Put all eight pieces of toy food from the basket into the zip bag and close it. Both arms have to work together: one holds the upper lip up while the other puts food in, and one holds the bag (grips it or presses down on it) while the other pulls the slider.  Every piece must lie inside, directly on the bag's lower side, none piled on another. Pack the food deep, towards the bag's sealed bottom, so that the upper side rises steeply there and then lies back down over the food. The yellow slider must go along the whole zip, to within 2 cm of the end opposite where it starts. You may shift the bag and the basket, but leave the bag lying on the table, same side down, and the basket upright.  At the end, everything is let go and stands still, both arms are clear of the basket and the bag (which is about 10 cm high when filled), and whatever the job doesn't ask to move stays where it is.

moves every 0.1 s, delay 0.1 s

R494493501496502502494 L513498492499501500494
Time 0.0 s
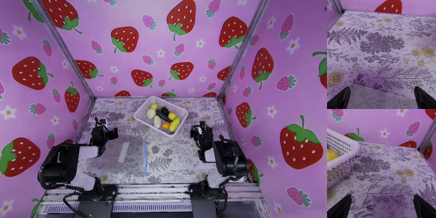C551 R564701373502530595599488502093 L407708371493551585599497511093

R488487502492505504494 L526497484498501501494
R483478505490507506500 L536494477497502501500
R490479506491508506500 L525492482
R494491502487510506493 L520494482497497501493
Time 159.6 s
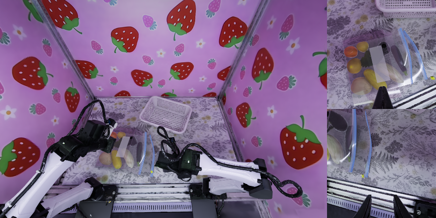C551 R509676305480590538598515515033 L437663327521583551593500463000

R506500504501502497500 L503497503
R504501504501502497500 L502499501
R504500504501503498500
R504500504501503498500
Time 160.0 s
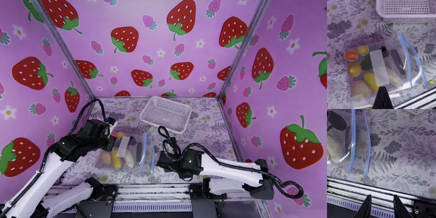C551 R510676305481590538598515515033 L438662328522581554593499463000

R503500504501503498500
R502500504
R501501503
R501501503
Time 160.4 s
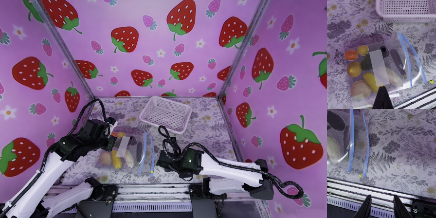C551 R510676305482591538598513514033 L438662328522582553593499463000

R501500503
R500500502
hold
hold
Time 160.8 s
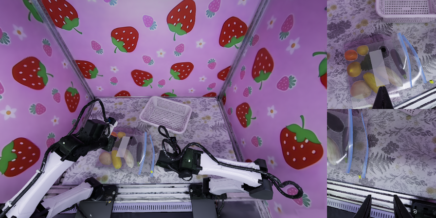C551 R511676306483590539598513513033 L438662328522582553593499463000

hold
hold
hold
hold
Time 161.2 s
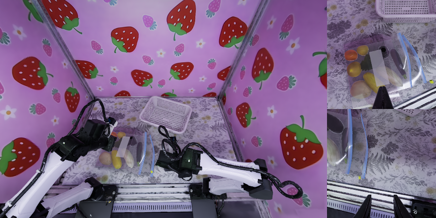C551 R511676306483590540598513513033 L438662328522582553593499463000

hold
hold
hold
hold
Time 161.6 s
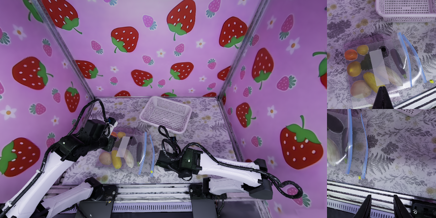C551 R511676306483590540598513513033 L438662328522582553593499463000

hold
hold
hold
hold
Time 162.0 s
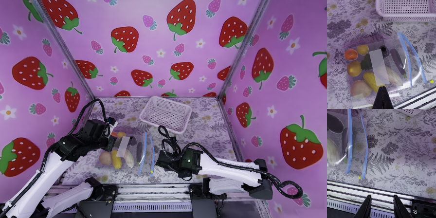C551 R511676306483590540598513513033 L438662328522582553593499463000

done
